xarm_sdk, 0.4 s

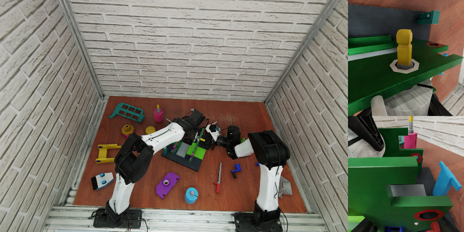R 414 -82 49, 39 88 -25, 91 -41 0, 70. L 384 -12 112, 45 -20 -87, 80 -35 49, 53. Camera -111 93 905, 61 -2 -79, 2 -100 4
right.set_servo_cartesian([413.7, -82.2, 49.0, -178.9, -75.4, 64.8])
right.set_gripper_position(639)
left.set_servo_cartesian([383.6, -11.8, 111.6, 150.5, 0.3, 66.2])
left.set_gripper_position(482)

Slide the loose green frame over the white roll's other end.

right.set_servo_cartesian([414.9, -81.9, 48.6, -179.0, -75.3, 64.4])
right.set_gripper_position(813)
left.set_servo_cartesian([383.1, -11.7, 111.3, 150.6, 0.3, 66.2])
left.set_gripper_position(659)
